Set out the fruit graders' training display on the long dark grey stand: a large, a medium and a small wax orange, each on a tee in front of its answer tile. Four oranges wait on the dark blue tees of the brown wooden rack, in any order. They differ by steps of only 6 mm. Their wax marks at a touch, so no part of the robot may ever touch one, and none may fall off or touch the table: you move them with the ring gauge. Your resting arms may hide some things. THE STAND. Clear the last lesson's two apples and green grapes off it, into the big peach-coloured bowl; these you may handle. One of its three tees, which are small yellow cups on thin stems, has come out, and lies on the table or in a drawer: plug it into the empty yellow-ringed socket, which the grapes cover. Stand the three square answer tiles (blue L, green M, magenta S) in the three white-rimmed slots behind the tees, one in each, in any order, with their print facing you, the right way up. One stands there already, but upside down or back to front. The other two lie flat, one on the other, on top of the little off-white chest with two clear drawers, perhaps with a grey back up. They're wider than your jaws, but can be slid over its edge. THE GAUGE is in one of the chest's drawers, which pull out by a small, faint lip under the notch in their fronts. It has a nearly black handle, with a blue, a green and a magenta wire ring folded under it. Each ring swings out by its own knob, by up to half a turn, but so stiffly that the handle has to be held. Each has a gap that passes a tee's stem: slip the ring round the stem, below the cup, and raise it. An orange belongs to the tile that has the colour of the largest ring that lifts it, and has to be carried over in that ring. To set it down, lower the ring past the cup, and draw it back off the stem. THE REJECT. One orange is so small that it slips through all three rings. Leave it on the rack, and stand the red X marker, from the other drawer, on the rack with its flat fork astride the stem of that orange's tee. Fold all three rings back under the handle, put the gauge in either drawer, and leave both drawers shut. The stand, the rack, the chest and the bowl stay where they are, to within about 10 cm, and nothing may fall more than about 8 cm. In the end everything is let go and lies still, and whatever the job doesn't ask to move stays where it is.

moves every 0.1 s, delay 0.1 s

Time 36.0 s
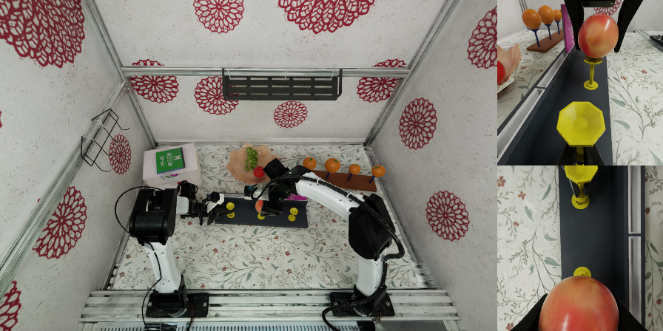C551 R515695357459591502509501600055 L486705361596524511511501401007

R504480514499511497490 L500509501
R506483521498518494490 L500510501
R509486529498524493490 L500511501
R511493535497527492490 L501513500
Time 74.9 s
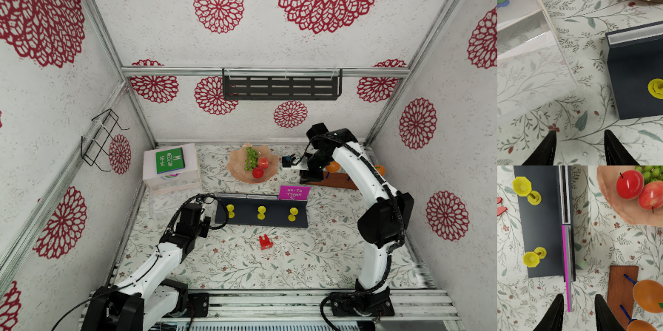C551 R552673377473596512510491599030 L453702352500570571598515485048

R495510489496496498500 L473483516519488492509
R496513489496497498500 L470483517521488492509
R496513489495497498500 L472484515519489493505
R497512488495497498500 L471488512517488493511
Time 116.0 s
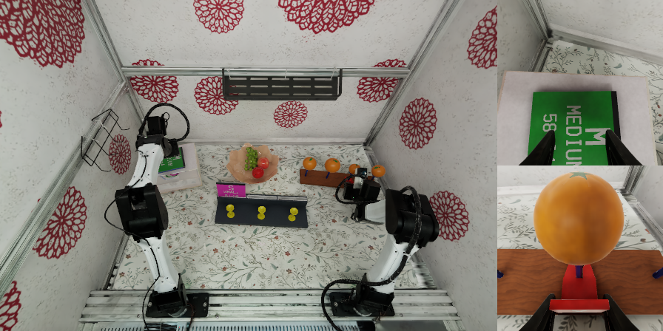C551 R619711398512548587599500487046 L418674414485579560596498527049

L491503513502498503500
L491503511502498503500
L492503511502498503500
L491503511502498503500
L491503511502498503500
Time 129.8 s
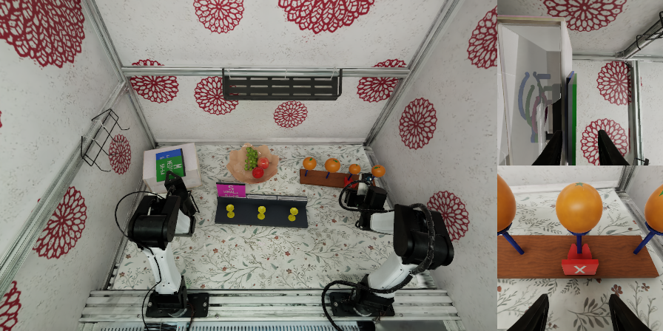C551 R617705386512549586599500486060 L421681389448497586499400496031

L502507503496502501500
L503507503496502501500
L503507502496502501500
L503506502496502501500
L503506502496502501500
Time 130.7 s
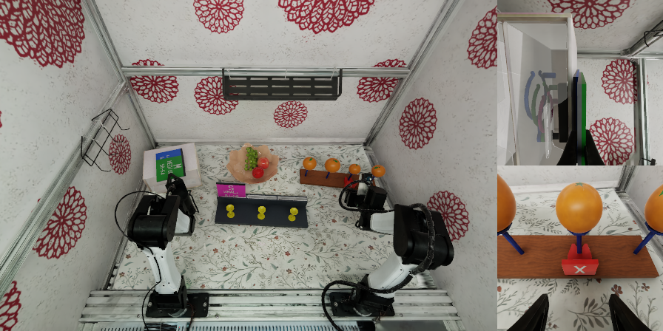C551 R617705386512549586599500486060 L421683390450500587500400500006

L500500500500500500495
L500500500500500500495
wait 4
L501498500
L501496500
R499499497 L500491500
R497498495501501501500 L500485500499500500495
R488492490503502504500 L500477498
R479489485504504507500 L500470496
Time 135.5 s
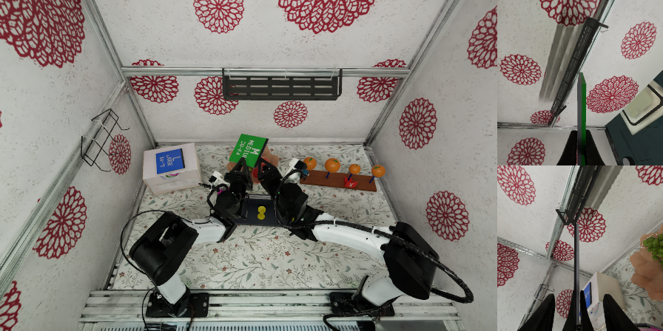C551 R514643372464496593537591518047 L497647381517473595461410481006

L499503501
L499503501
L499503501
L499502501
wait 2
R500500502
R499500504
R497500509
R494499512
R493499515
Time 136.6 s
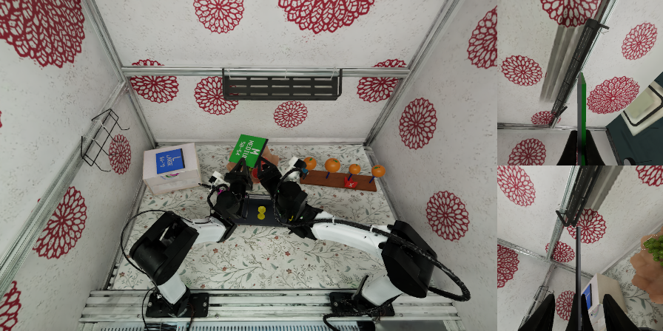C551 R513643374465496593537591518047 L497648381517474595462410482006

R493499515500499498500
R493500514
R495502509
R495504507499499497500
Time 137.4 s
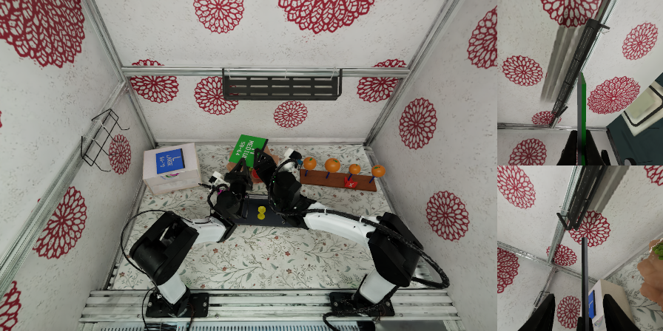C551 R511641382465494593536591519047 L497648381517474595462409482006

R497504506499500497500
R497504504499500497500
R498505502499499497500
R499506501498499496500
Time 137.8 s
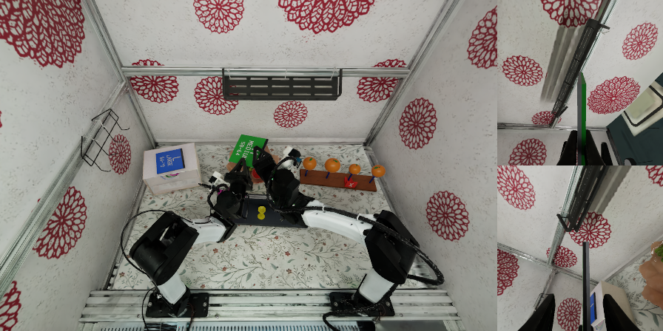C551 R510641384465494594536591520047 L497648381517474595462409482006

R499506500498500497500
R499506500499500497500
R499505499499500497500
R499504499499500497460
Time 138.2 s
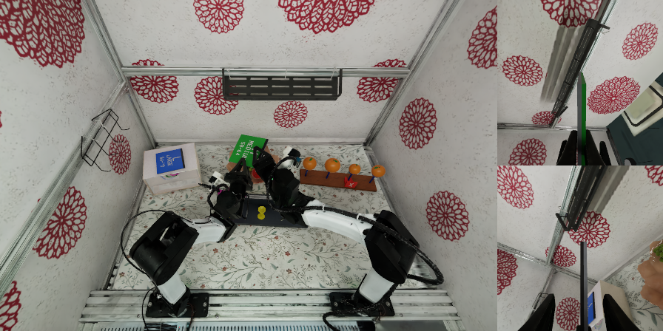C551 R510641384465494593536591519047 L497648381517474595462409482006

R499504499499500497460
R499502499500500498473
R499500499500500499494
R499500499500500499495
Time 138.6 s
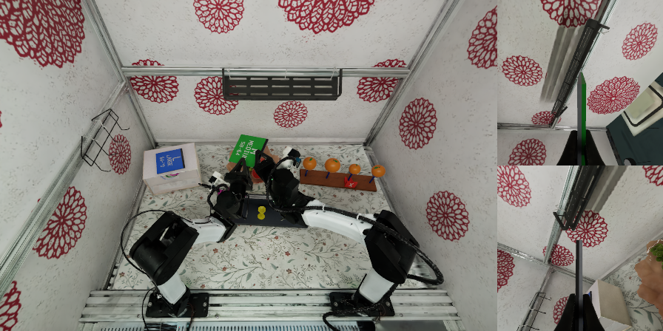C551 R510642384465496594538591518006 L497648381517474595462409482006

R500500500500500499495
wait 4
L501500500500501501529
L501500500500501501529
L501500499500501501521
R500495499501500503495 L502500499
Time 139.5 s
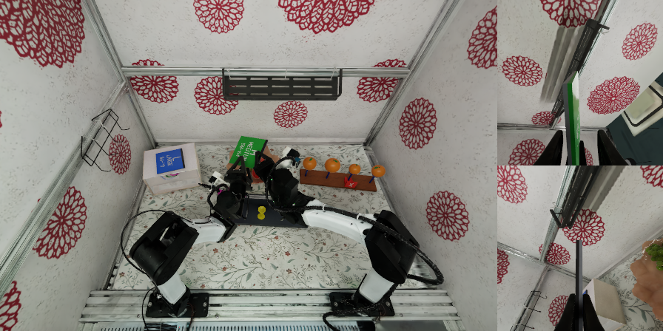C551 R510644384465499594542589517006 L497648381517474595462409482033

R500493499502500504495
R500493500502500504495
R501493500502500504495 L500501496
R501494500502500504495 L499502493
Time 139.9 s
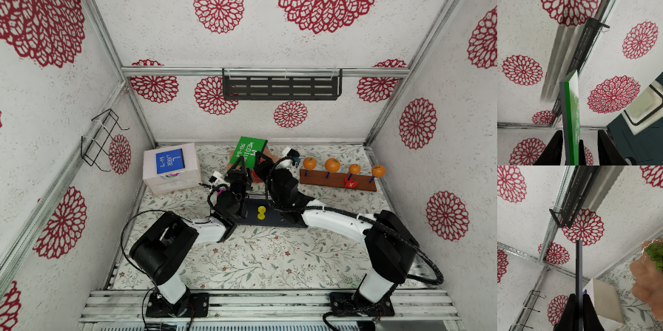C551 R510644384465499594542589517006 L497648381517474595462409482033

R500495500501500504495 L496505484
R500497499 L494508476499499501500
L492517469496499510500
L489522468493499519500
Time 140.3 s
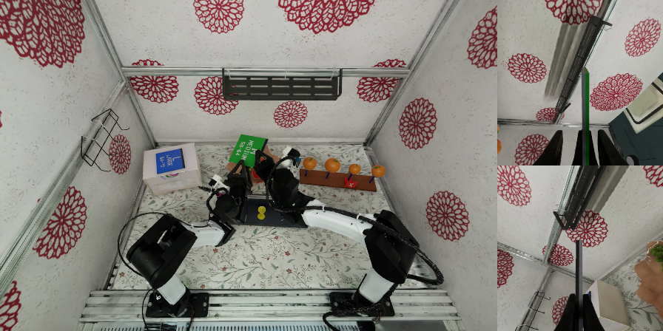C551 R510642384465496594539590519006 L498650377520475595464408484033

R500502500500497497495 L481529472490500532500
R500503499501494494495 L477536477487501542500
R499505496503487488495 L473539483485503550500
R500507494505482483495 L468542489484503554500
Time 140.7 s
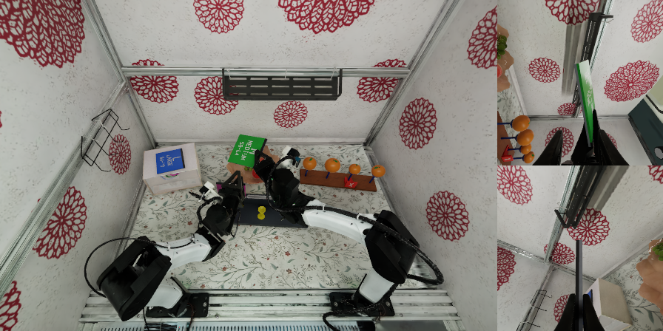C551 R509642384463496593538590519006 L494652368525483595483402488033

R504508490507477477495 L466543496483503557500
R504504485509473474495 L466545499482503559500
R509503481510470472495 L467540508482503560500
R512507479510468470495 L465528513483504559500
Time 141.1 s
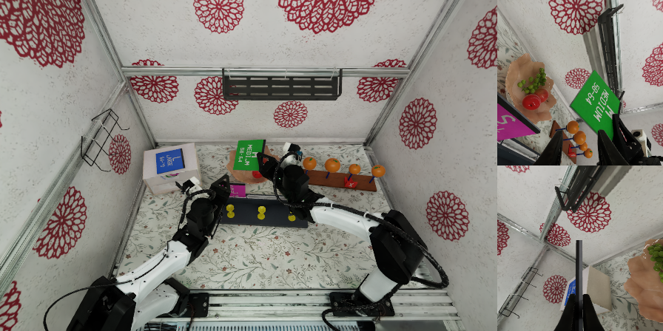C551 R511646385448501585549582529006 L482656366528505596531405496033

R516515478509468468495 L463521521483504556500
R517521478508467467495 L461520527482503553500
R516524476507467467495 L459523535479502548500
R515522476507467469495 L456523540477501543500
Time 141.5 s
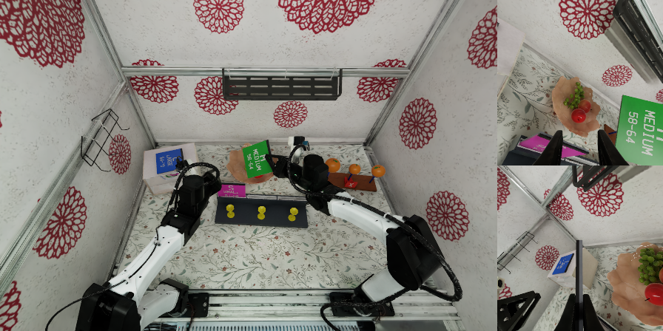C551 R519648383427513567559562552006 L469657375517532593578437507033

R515514476508468471495 L448520544476499536500
R515509477509468473495 L443518545475498530500
R514511477508469474495 L441520538476498524500
R514518478506470475495 L444524530477498519500
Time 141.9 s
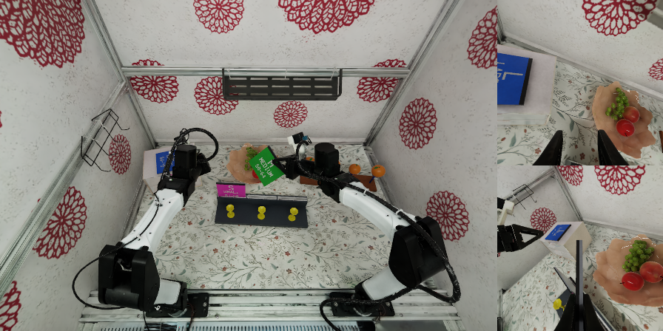C551 R525650381418529549557541571006 L453658393501552585593469518033

R511527479503472475495 L446528522478498516500
R510533479501473475495 L447528520479498513500
R507533478501473475495 L447528518480498511508
R504531477501473475495 L447527516482498509508
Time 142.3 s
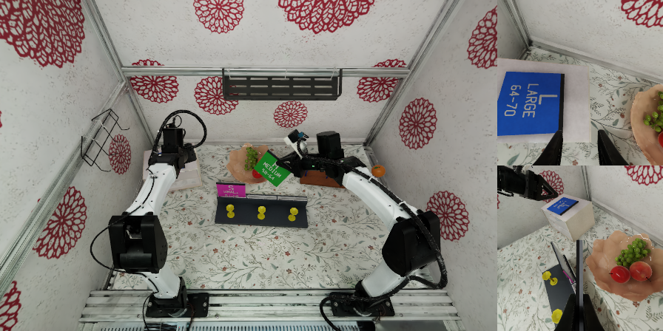C551 R528652381417543535548523585006 L439662402491565576596485524033

R501530478502473476495 L452526512484498507510
R498531478501474477495 L457526510486498506506
R493533480502476478495 L467524510489498504506
R486534480502477479495 L474522511492498503500
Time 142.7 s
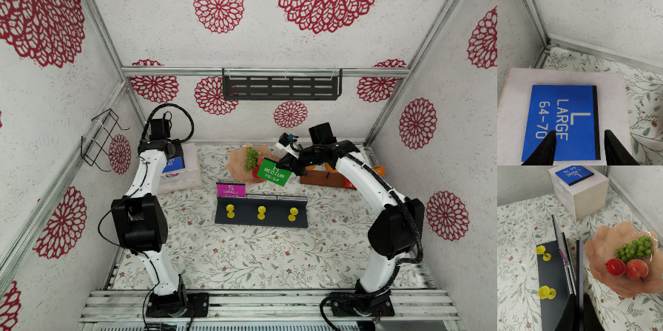C551 R528658381423561520529506596006 L422667410484573566596496528047

R481535481501481483495 L481521512494498502500
R480535483500485487495 L484519513495498501500
R484535485498490491495 L486518513496498501500
R487532487497492493495 L487518513497498500500
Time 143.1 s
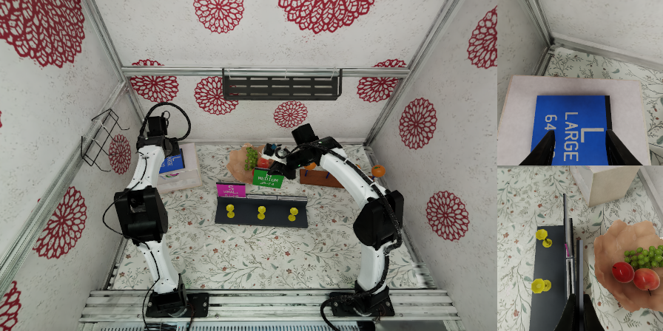C551 R520667379430570511512497599006 L418671415482575564596499528049

R491528489496495495495 L488518510497498500500
R493527490496496496495 L488517508497498500500
R496525489495497497495 L489514505498497501500
R498522488494497497495 L491511502498497501500
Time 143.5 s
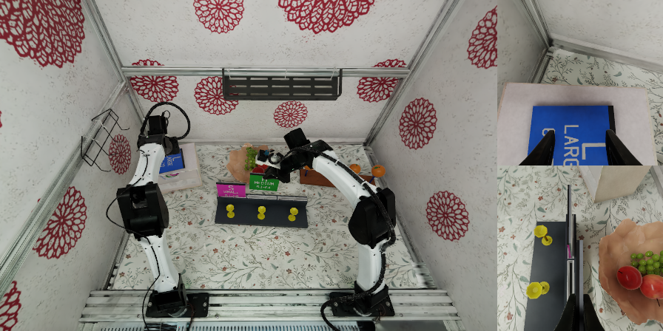C551 R517673379432573509508496600006 L417673418483576563596499527049

R500518488494498497495 L491509501498497501500
R500515488494498497495 L491509501498497501500
R500513488494498497495 L491509501498497501500
R500513487494498498495 L492509501498497501500
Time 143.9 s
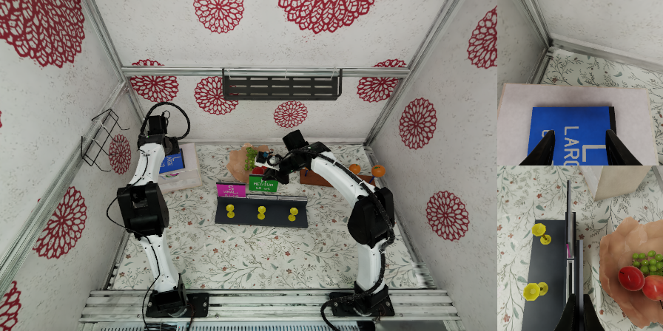C551 R516675379432573509508496600006 L417674419483576563596499527049

R501513487494498498495 L493509500498498500500
R501513487494498498495 L493506499
R501509488495498498495 L495502499
R501505491496498499495 L497499499
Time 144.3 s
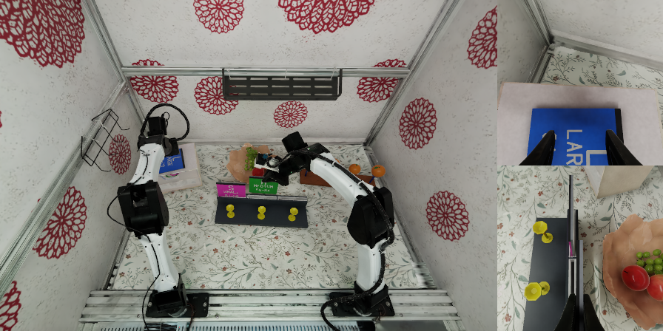C551 R516676378433573508508497600006 L416676419483577562596499528049

R501504493496498499495
R501503495497499499495
R500502497
R499498499
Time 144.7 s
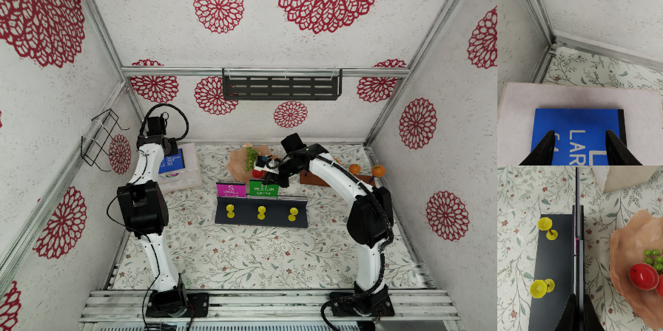C551 R517678376434575504507500600006 L415676419482577561596499529049

R499497500
R498496500
R498496501
R498496501
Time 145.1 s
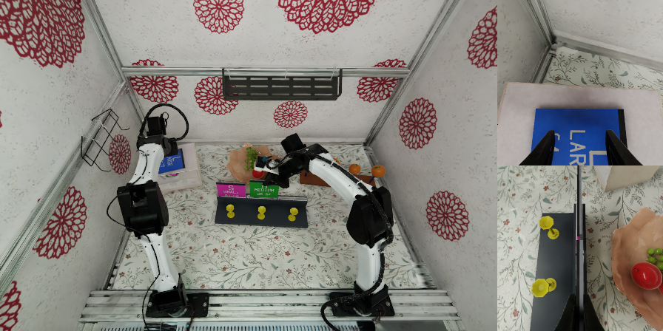C551 R517679376434575503507501600006 L415676419482577561596500529049

R499496501
R499497501
R499498501
R499498501
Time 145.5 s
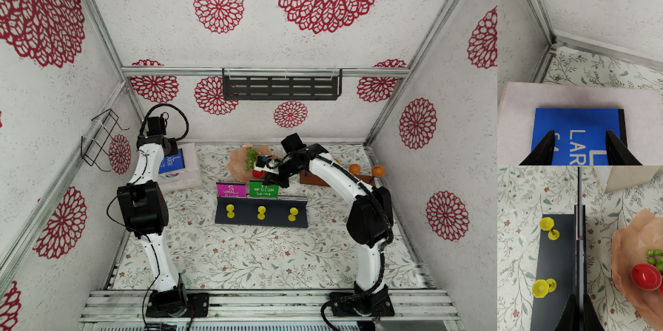C551 R516678376434575503506501600006 L415676419482577561596500529049

hold
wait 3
L500500503
R499501501500500501495 L499501505
R499502501 L497503512
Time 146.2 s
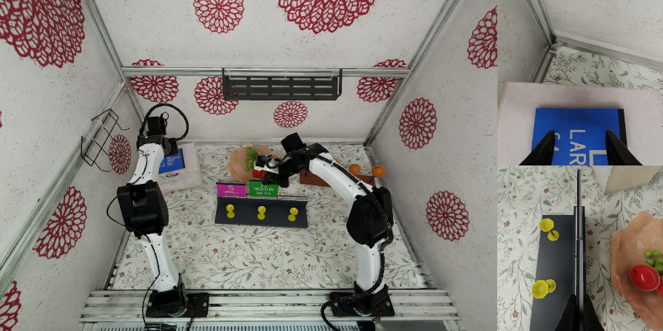C551 R516678376434575504506501600006 L415675419482577562596500529049

R498503501 L494509517
R498504501 L492515521
R498506501 L491518521497500500500
R499507500 L491516516497500500500
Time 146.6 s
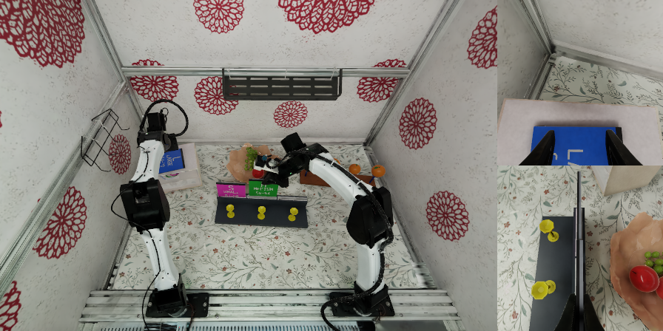C551 R516677376433574504506500600006 L413675425481575563596499529049

R500508500 L492514511
R500509499 L494513505
R501509498 L495513502
R501509498 L496516500
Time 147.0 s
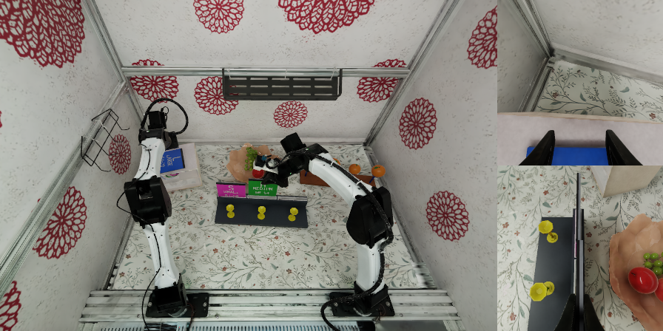C551 R515677376433574504506499600006 L412677430481575563596499529049

R501508499 L496519500
R501506499 L496520499
R500505499 L496522499
R501506499 L496518500
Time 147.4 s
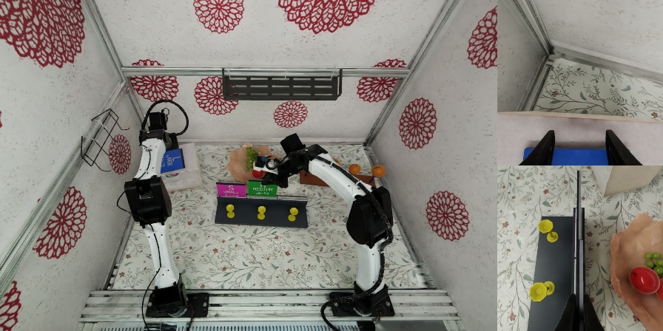C551 R515678376433574504506500600006 L412680429482576562596500529049

R501505499 L496512501
R501503499 L496508502
L496508501
L496508500
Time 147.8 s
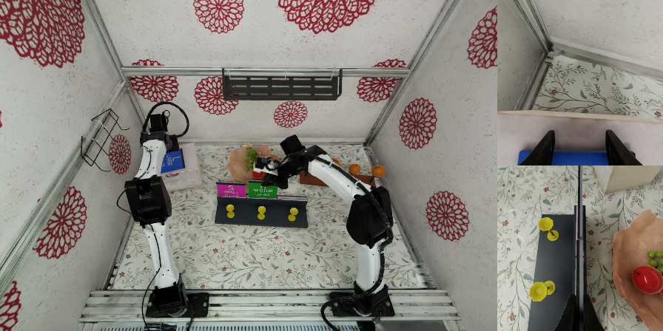C551 R516680376433574503506500600006 L412681429482577562596500529049

L497508499
L498506496
L500502494
L503497490
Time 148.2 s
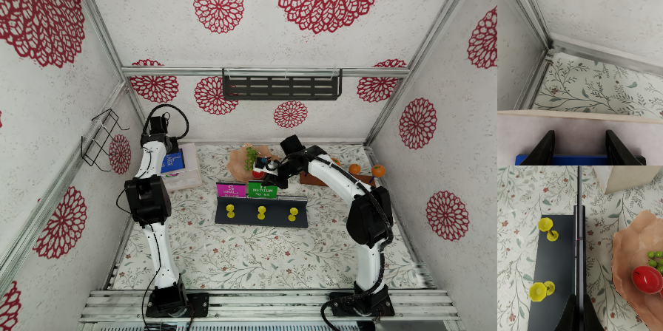C551 R516680376433574504506500600006 L411684429481577561596500529049

L505497484500501499500
L508497480499502499500
L511498479498503499500
L511498478498503499500
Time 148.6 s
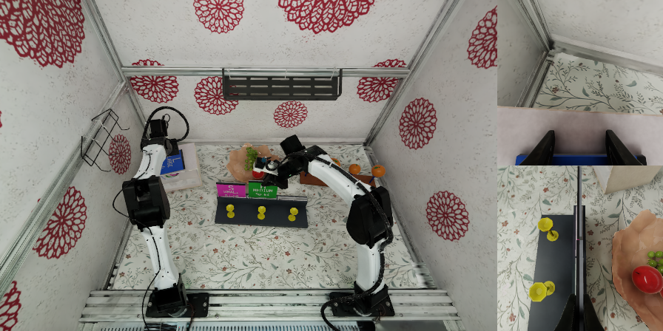C551 R516680376433574504506501600006 L412684426481575563596500529049

L511499478498503499500
L512499477497503499500
L512500477497503498500
L513500478497504498500
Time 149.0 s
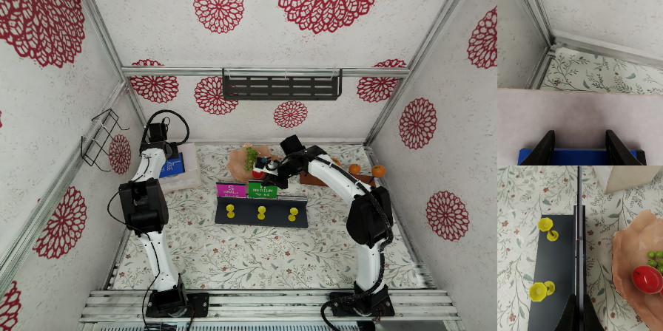C551 R516680376433574504506501600006 L413683421481575564596501528049

L513501478497504498500
L513501480497504498500
L512501481497504498500
L511499486497503498500
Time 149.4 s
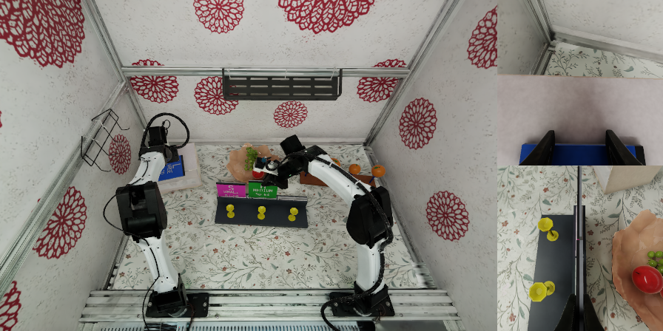C551 R516680376433574504506501600006 L414683417482575564596501527049

L510496489496503498500
L509494492496503498500
L509491492496502498500
L508490493497502498500
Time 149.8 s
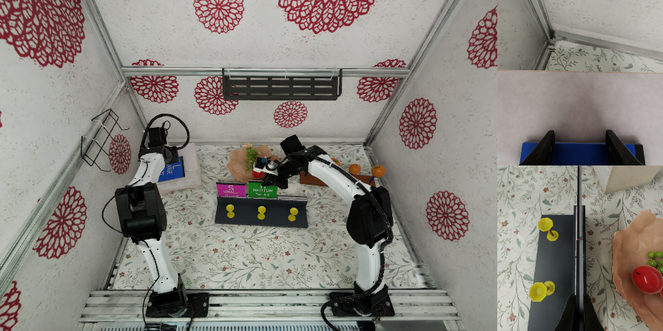C551 R516680376433574504506501600006 L415683415482575563597501526049

L508488495498502498500
L508487496
L508487497
L507487499
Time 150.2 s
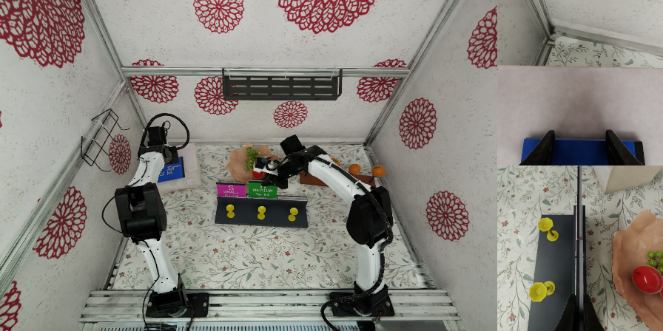C551 R516680376433574504506501600006 L415683414482577561597501526049

L507487499
L507487500
L507487500
L506488501
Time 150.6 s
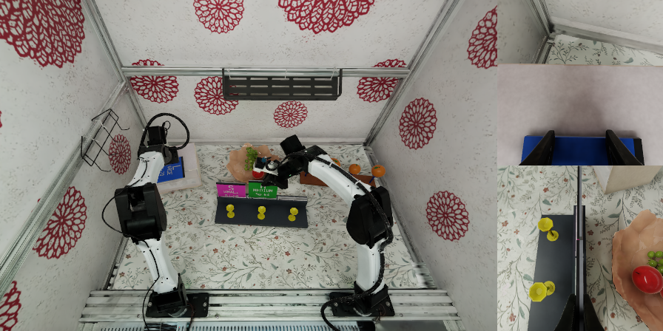C551 R516680376433574504506501600006 L415682414483578561597501526049

L505490500
L503492500
L502493499
L501494500
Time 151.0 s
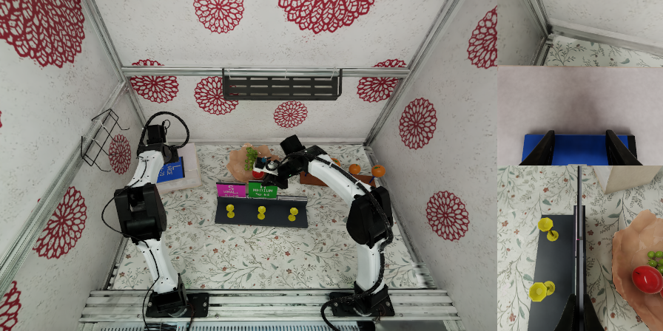C551 R516680376433574504506501600006 L416681414484578561597500525049

L501497500
hold
hold
hold
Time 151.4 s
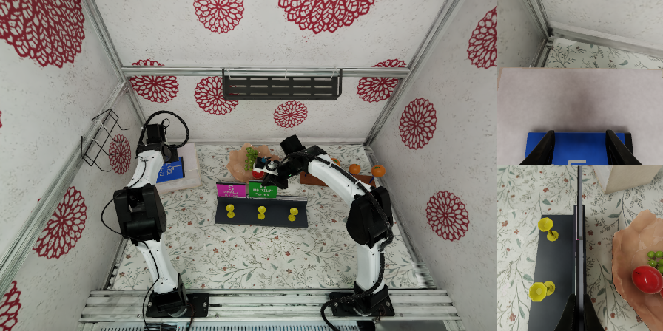C551 R516680376433574504506501600006 L416679413484577562597500525049

hold
R500500500 L501500498
R500501501 L501498496
R499503501 L501491490503497500500
R499506501501500501495 L501485484505494500500
R499508501 L502480480509488498500
R499508501 L501474481514484497500
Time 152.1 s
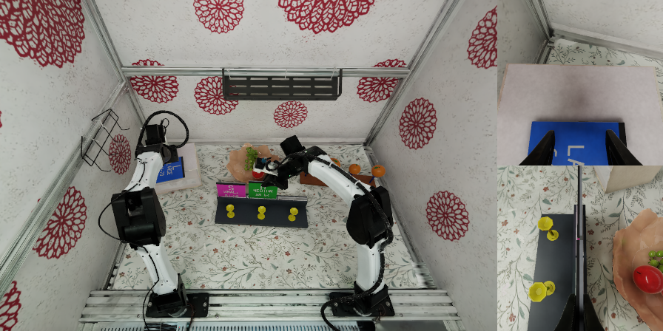C551 R516681376433574503506501600006 L417676410484575564596498526049

R499504501 L500475482517481495500
R499502501 L499476482518479494500
L498480483519478493500
R499498500 L498482483520478492500
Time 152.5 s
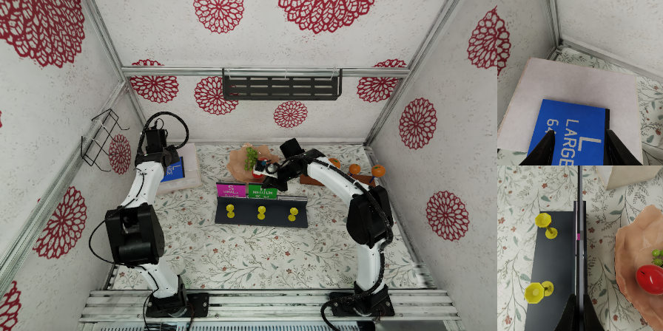C551 R516684376433574503506501600006 L420666402477566572591489539049

R499497501 L499485483521479492500
R499497501 L498486483522479491500
R500496501 L498487485523480490500
R500496500 L498489486523481489500
